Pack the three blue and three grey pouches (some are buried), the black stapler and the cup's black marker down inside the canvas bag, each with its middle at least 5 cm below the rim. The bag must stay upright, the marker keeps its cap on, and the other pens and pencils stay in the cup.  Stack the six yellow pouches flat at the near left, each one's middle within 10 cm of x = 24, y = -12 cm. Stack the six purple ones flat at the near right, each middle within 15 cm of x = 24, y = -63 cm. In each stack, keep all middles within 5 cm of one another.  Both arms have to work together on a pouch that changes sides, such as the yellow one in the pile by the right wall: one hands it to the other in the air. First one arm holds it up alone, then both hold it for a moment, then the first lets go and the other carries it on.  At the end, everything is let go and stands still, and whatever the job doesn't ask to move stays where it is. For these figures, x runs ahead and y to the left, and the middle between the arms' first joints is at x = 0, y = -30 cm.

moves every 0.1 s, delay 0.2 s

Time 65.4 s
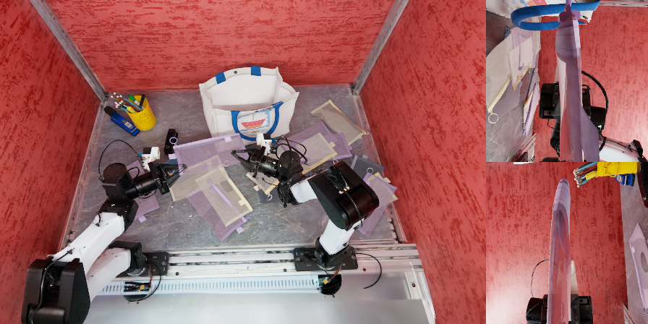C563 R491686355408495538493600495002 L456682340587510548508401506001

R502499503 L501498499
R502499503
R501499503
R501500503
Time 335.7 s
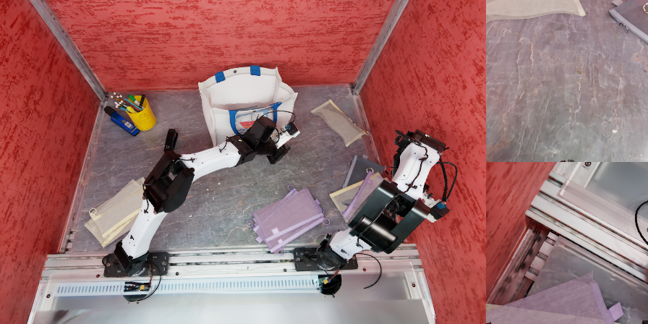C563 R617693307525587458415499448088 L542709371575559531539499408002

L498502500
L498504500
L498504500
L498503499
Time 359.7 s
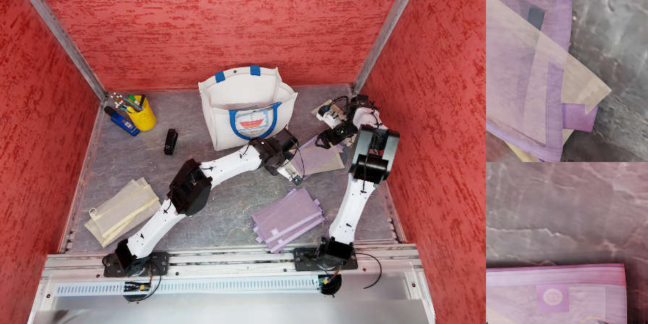C563 R582730394465591523578515561092 L539728366539587530431549446001

L497519498498501503500
L499505499
L499505498
L499505498
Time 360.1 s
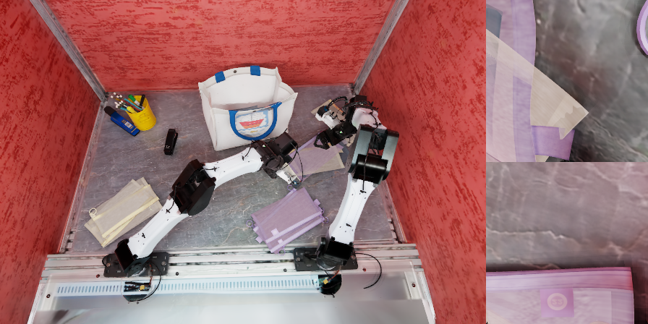C563 R581730394465591523578515560092 L539734365536589528429546446001

L499505499
L499505499
L498505499
R500502499 L498505499
R500506499 L499504499
R500507500 L499505498
R501507501 L498505499
R495507496 L497504498
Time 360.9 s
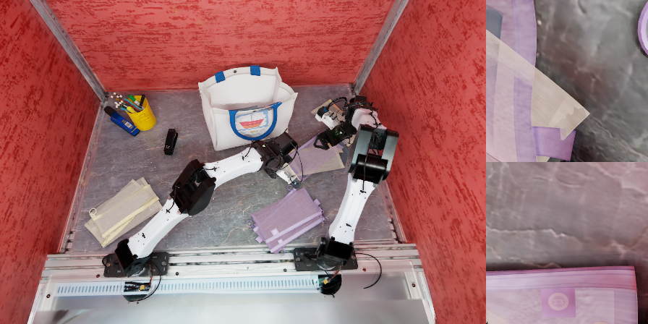C563 R581731394465591523578516560092 L539734365537589528429546446001

R491508490 L497504498
R490508488 L498504498
R488506487497500501500 L498504498
R486505484495500501500 L497504498
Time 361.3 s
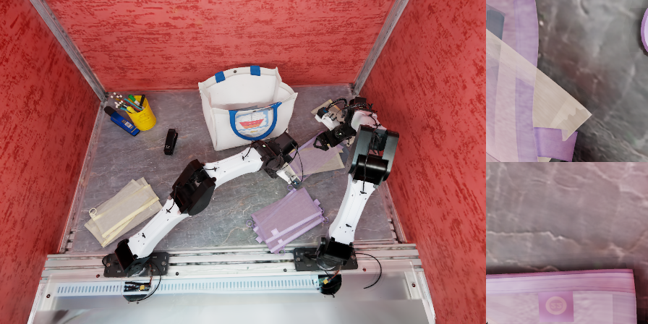C563 R581732394465590527578512561092 L539734365537589528429546446001

R485504482494500502500 L497504499
R486504481494500502500 L497504499
R487502481493500502500 L498505498
R487501481493500502500 L498504498
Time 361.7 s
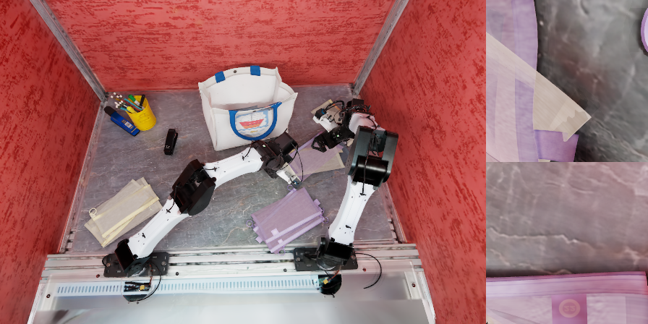C563 R578732393465590528578511561092 L539734365537589528429546446001

R487501481493500502500 L498504498
R488501481493500502500 L497504499
R490501483493501502500 L497504499
R491501484493500502500 L498504498
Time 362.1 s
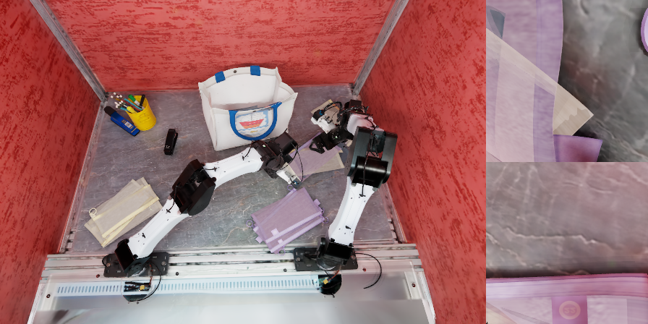C563 R576732392465590527578512561092 L539734365537589528429546446001

R491501484493500502500 L498504498
R491501484493500502500 L498504498
R500500500500500500500 L497504499
L497504499499500501505
L497504499499500501505
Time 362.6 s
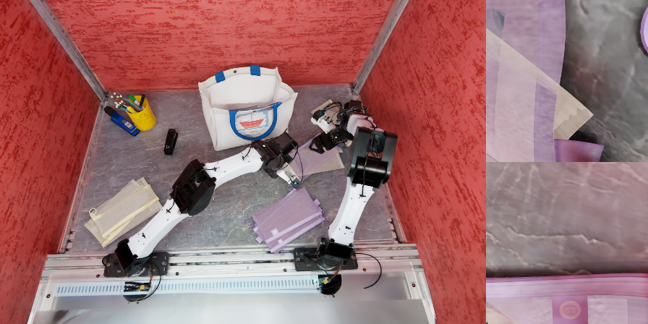C563 R576732391465589527578512561092 L539734365537589528429546446001

L498504498499500501505
L498504498499500501505
L498504498
L498504498
L498504498
L498504498
L498504498
L498504498
L497504499
R496497499500499502500 L497504499
R492494498501499503500 L498504498
R490485499506499509500 L498504498
R489477500510498515500 L498504498
R489465499513503520490 L498504498
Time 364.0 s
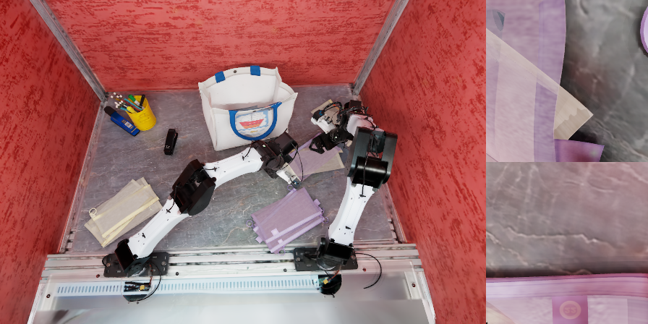C563 R576732391465589528578512561092 L539734365537589528429546446001

R488454498514508524490 L498504498
R484446493509509523484 L498504498
R477443489504507523489 L498504498
R470443483499498523483 L498504499
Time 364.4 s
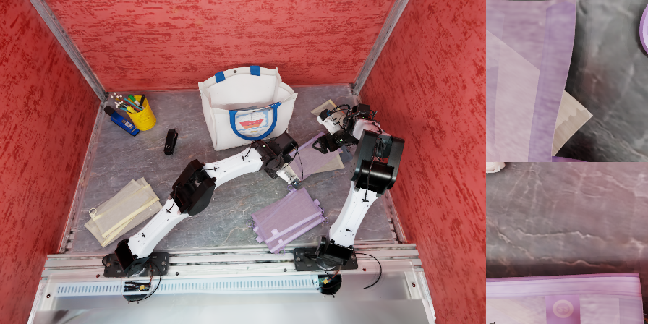C563 R578724390457581540582515556078 L539734365537589528429546447001

R466448474494491522488 L498504498
R465453469489488522483 L498504498
R462456465488487521488 L498504499
R459463463483490519483 L498504499
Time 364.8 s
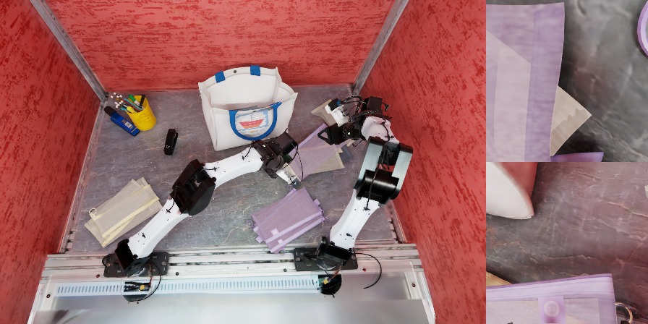C563 R577710391451575545581519556060 L539734365536589528429546447001

R459469462480494515488 L498504499
R468470470482496505478 L498505498
R479468481486498496483 L498504498
R484472486488499493467 L498504499
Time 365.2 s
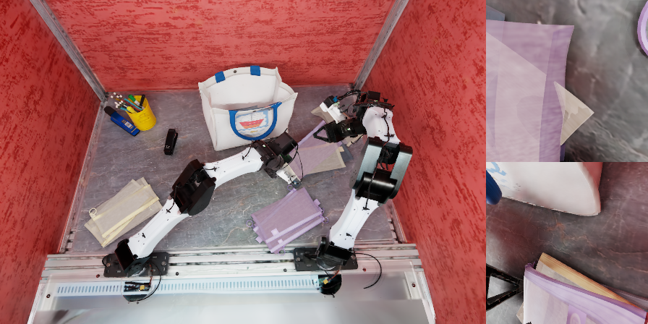C563 R565700381436573525570541558033 L539734365537589528429546447002

R490476493491501490476 L498504499
R497480497497502492492 L498504499
R500486501503500493500 L498504499
R503488501505501494500 L498504499
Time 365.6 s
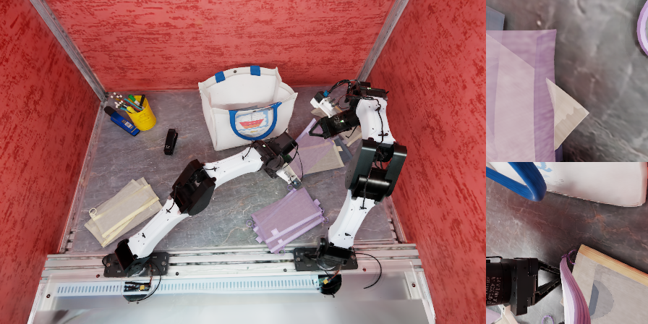C563 R557693377438577514570547554003 L539734365536589528429546447002

R502487500505500495500 L498504499
R503488501505501496498 L498504498
R505490501505501497498 L498504498
R506491502504501497498 L498505498
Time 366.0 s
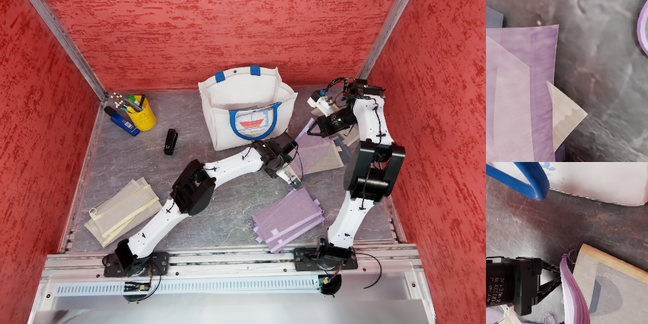C563 R556692377440579513571545555003 L539734365536589528429546447002

R506491502504501497498 L498505499
R506491502504501497498 L498505499
R506492502504501497498 L498504499
R505493503504501498498 L498504498
R504496504503501498498 L498505498
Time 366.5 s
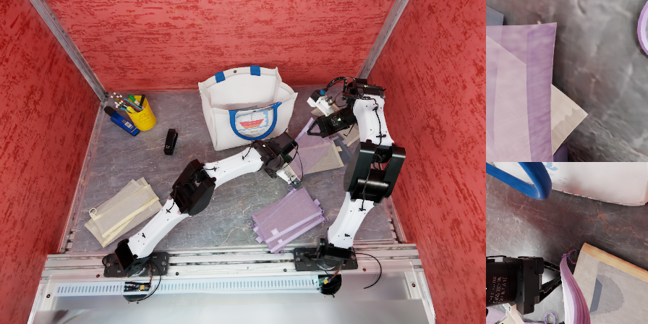C563 R556691376440579514571544555003 L539734365537589528429546447002

R503499504 L498505498
R503501504 L498504499
R502500504 L497504498
R501500504 L497504498
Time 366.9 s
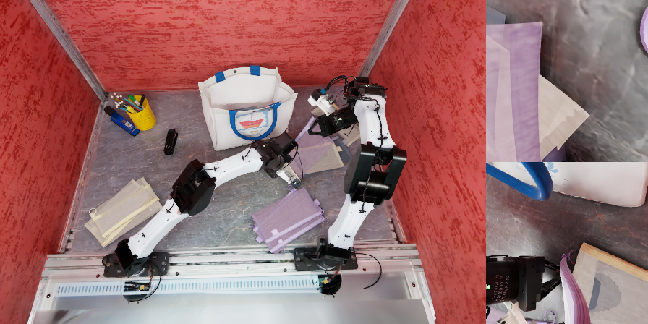C563 R557690376441579515572542555003 L539734365537589528429546447002

R501500503 L497504498
L497504498
L497504498
L497504498
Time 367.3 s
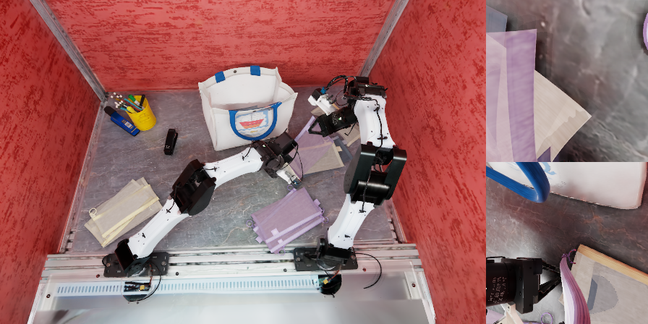C563 R557690377442580516572541556003 L539734365537588528429547447002

L497504498
R502500501 L493498495
R504500501499499501498 L488492492
R505494498497499501498 L482481487498499503500
R504490495495499501498 L477468484497499504500
R501480496495498502498 L474453482496497504500
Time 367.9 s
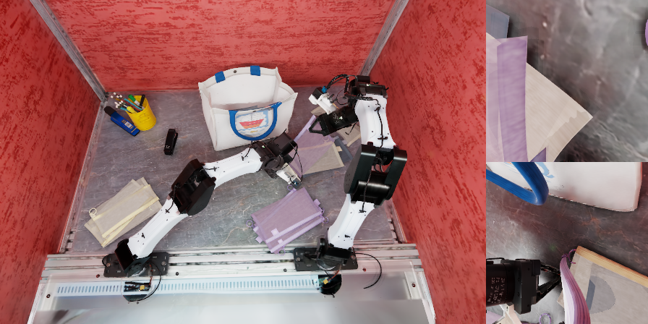C563 R558687378442579518573540556003 L539734365539587529430548447002

R500471497495497503498 L474437483496494501500
R515479491498501507498 L484433491495479494500
R529493482498505511498 L495430499494465486500
R536519461492510521498 L503432505495456482500
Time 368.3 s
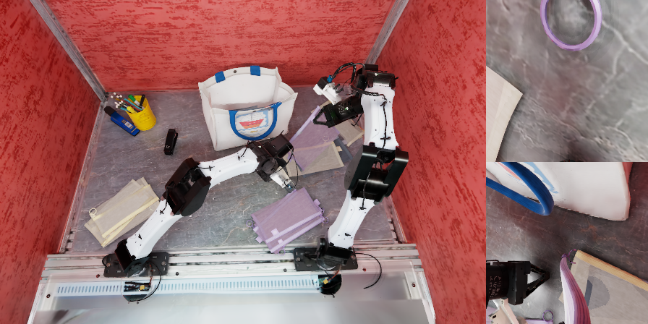C563 R560678380442579521573538557003 L531733359530593523428537442002

R534528450490512528498 L505436508495453481500
R513534441489511533498 L507435510496453480500
R496536442490510536498 L510431511497453479500
R475536440490507535498 L511429512498452477500
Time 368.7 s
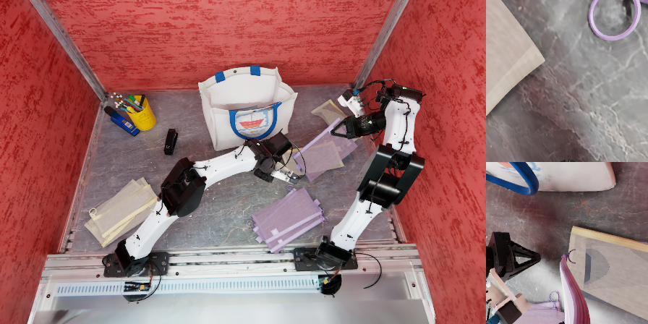C563 R575685369433571522573556540003 L528729358526594523457532416002

R465533441491506533498 L511430512498452477500
R458525442494503528498 L510433511498452477500
R456518445497501523498 L510433511498452477500
R458511451500499517498 L510436511499452477500
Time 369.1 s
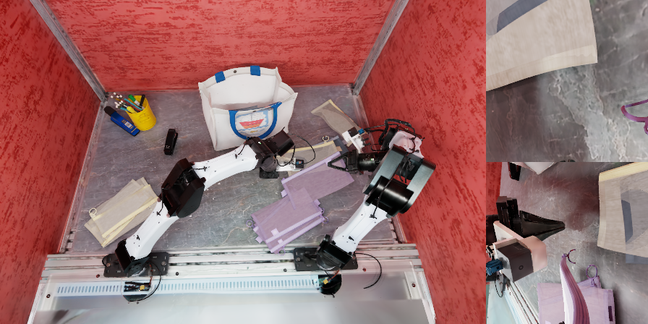C563 R570701347415549518552583520003 L528725358525593526500526404002

R460507455501498514498 L509439511498452477500
R468503466502498510498 L509444510498452478500
R473501473502498507498 L509448511498452478500
R483506485502499505498 L509454512499454479500
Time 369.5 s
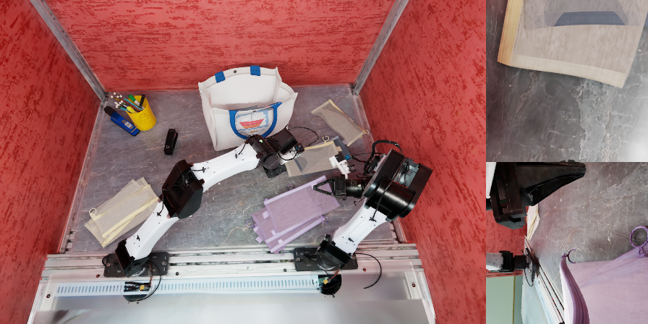C563 R558707330407535514537592515003 L530720359525592529544516412002

R490512492502500504498 L508464511499457481500
R493514496500500504498 L506471510501471487500
R493514496498500505498 L505472509504485492500
R492510495497501506498 L505469508506493494500
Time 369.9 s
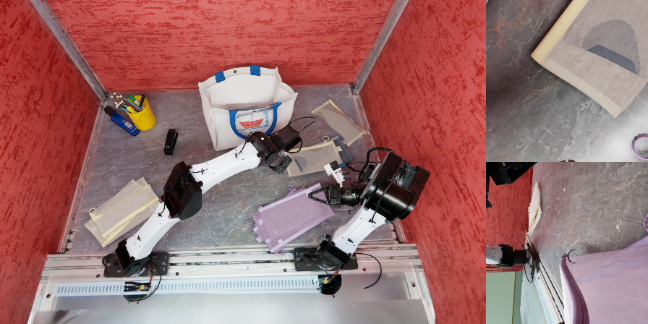C563 R555711326407533514535592518003 L532715360525591534579501439002

R492508495498500505498 L505466509508496494500
R492506495498500504498 L505465509508496494500
R493505495498500504498 L506465509508496494500
R494504496500499501518 L505465509508497494500
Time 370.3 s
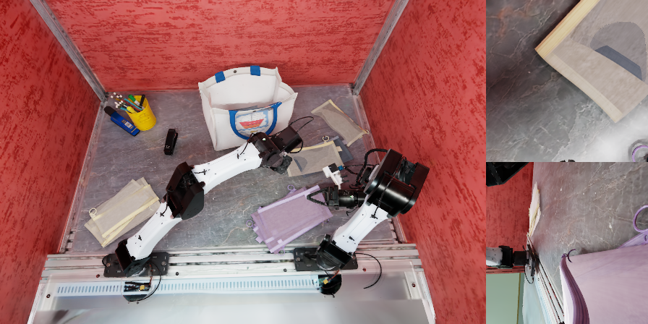C563 R554713326406531514533593516003 L532716360523591533581500442002

R496503496501499498518 L505465509509497494500
R502508499503499492533 L505468508508498495500
R506511500505499487520 L506469506507498495500
R511518501506499484515 L505471505505499494500
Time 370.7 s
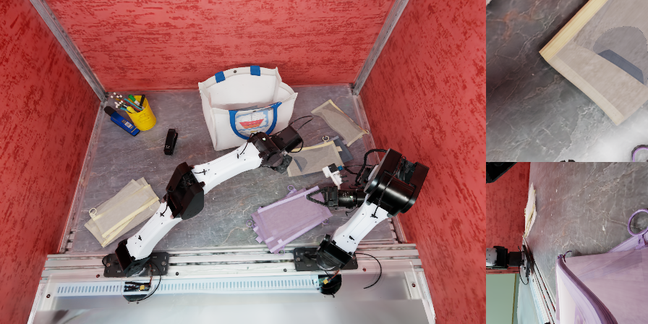C563 R555715327408535516537591519029 L532715361523590536582502443002

R513524502505499483505 L503477503503499496500
R511526499503499485500 L500486501502500497500
R510525497502499487500 L500495501
R511515497500500491500 L498503499
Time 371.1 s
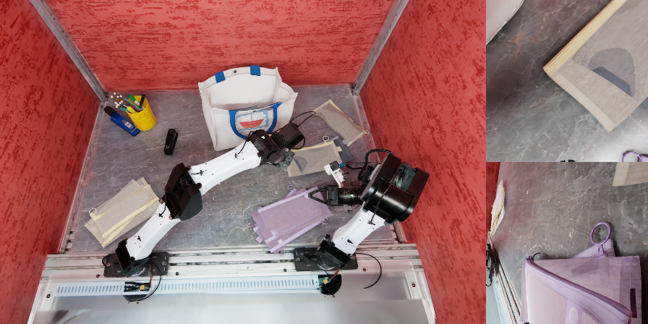C563 R559720330414548519552581528043 L534708362526587541583501444002

R514505498499500493500 L498508499
R514494498498500493505 L498510498
R514485500499500493505 L498507499
R508473496498501491506 L499505500
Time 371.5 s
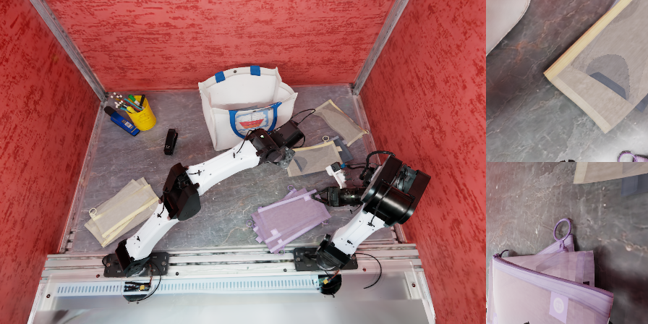C563 R565724332422558522562572531045 L534706363527587541583500444002

R502465491497502490500 L500503500
R510470510491503483540
R522479531486504478540
R529489548483505474522
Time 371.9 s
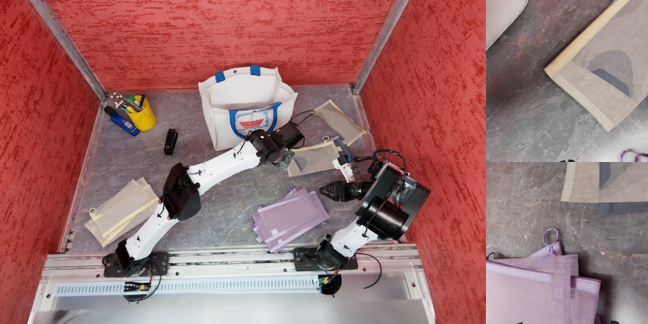C563 R571714335433569528574558534069 L533708362527587541583501444002

R532495551482508473500
R533499550483511472500
R535500551485512470500
R531498556490509472500
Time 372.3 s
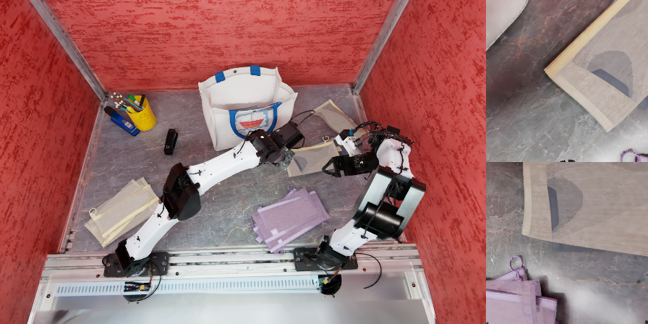C563 R578707353453585523587539530091 L533708362527587541583501444002

R526497560493507474500
R517502537494505483500
R510508512493504490500
R505512493492503496500
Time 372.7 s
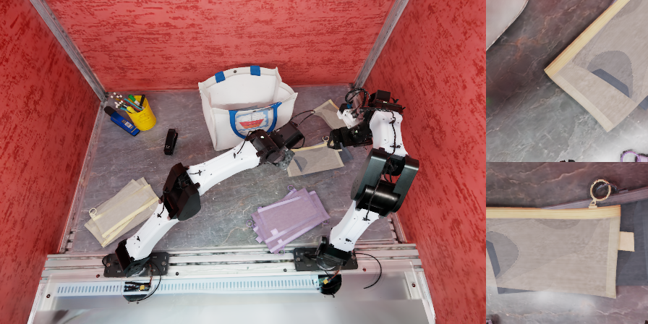C563 R586703375480595523596514523091 L533708362527587541583501444002

R503512492493502498500
R501511495495501499500
R501510496496501500500
R500509497496500500500
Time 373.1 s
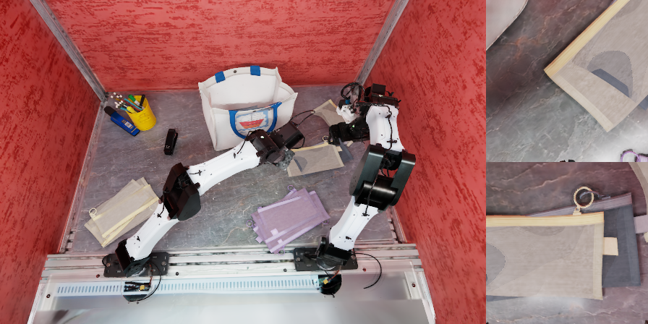C563 R588703376486597520597510521091 L533708362527587541583501444002

R499507497
R499504498
hold
hold
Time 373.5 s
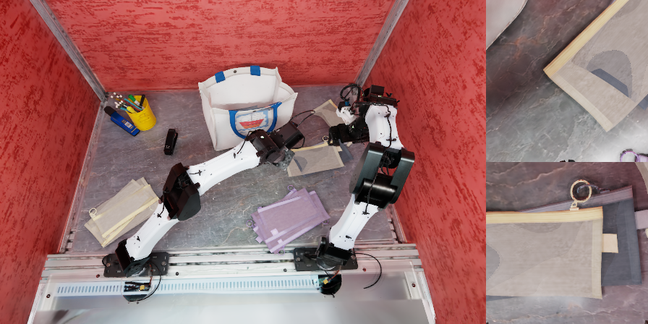C563 R588705375487598517598510520091 L533708362527587541583500444002

hold
R501522505504499499500 L509520503501499498500
R503544511508497498500 L517539506503497495500
R501561505506497498500 L515562504502497497500
R501561504505497499500 L510579498499497501500
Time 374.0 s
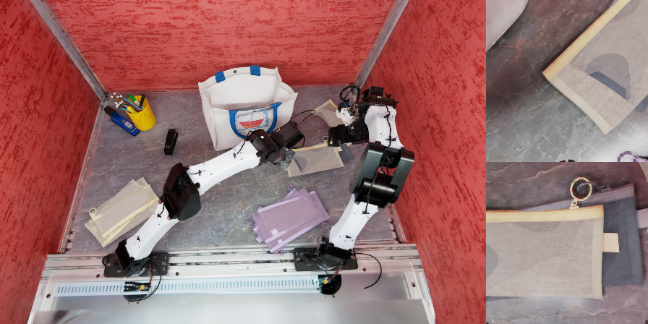C563 R588711374487598516598510520091 L536708364530585543583499444002

R501547506505497499500 L506571498498497503500
R500535506503498499500 L504555499499498503500
R499518506503498499500 L500536500500498502500
R499508504503498500500 L497527499500498502500
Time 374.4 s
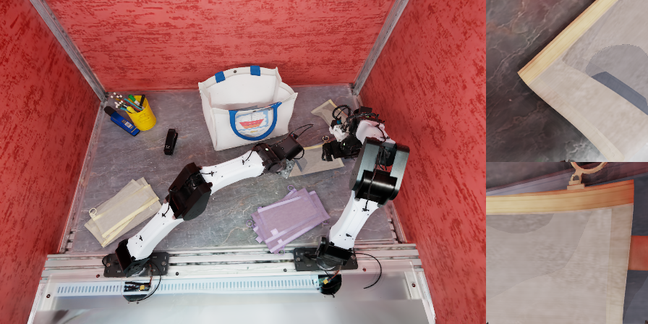C563 R588727372486598514597511520091 L537727363528587541583499445002

R498504502 L496523498499498503500
R497503500 L494521497499498503500
R497503500 L494520497499498504500
R497503499 L494519497499498504500
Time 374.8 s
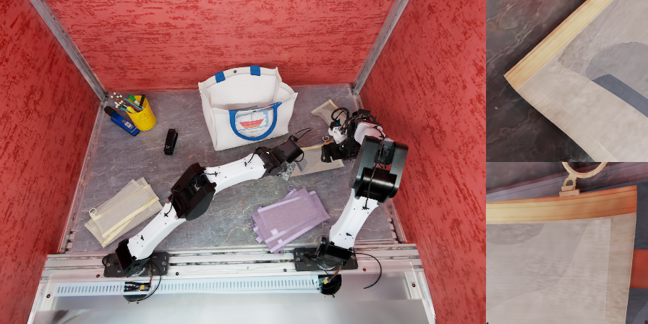C563 R588730373487598516597510520091 L539730364529586542583498445002

R497503499 L493519497499498504500
R497503499 L494519497499498504500
R497502500 L494517497499498504500
R498500501 L495513497499499503500
